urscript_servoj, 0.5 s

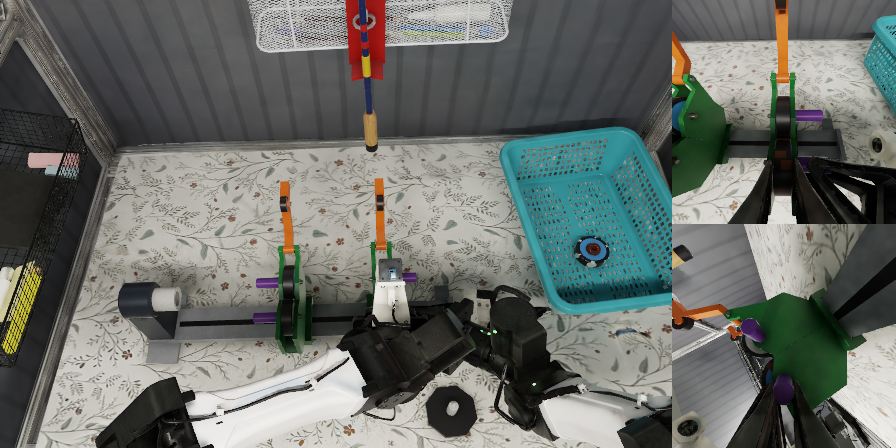R joints 24 89 25 44 -29 103, 310 -64 120, 53 79 -32, -50 -1 -86, 16. L joints -62 109 81 -37 -43 -52, 308 -25 144, 75 4 -66, 2 -100 -4, 18. Camera -16 -7 924, 53 7 -85, 2 -100 -7
servoj([0.4204, 1.5552, 0.4297, 0.7663, -0.4986, 1.8027]) # right
rq_move(211) # right
servoj([-1.0768, 1.9111, 1.4148, -0.6394, -0.7527, -0.9086]) # left
rq_move(205) # left

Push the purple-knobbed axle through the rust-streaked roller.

servoj([0.3931, 1.5365, 0.4181, 0.7512, -0.5207, 1.7855]) # right
rq_move(230) # right
servoj([-1.0894, 1.9320, 1.4379, -0.6240, -0.7588, -0.9256]) # left
rq_move(214) # left
